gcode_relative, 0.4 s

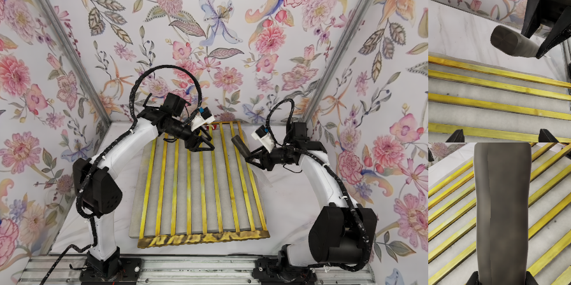R 327 -185 238, 31 79 -53, 82 -51 -27, 31. L 366 -30 276, 0 -84 -55, -95 -17 25, 63. Camera -126 -41 842, 66 -1 -75, 0 -100 1

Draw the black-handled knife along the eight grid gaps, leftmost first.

T1 G91 G1 X3.3 Y22.2 Z1.1 A2.2 B-3.6 C6.7 S0.0
T2 G91 G1 X1.6 Y-2.6 Z8.4 A-4.1 B-2.3 C-5.3 S63.4
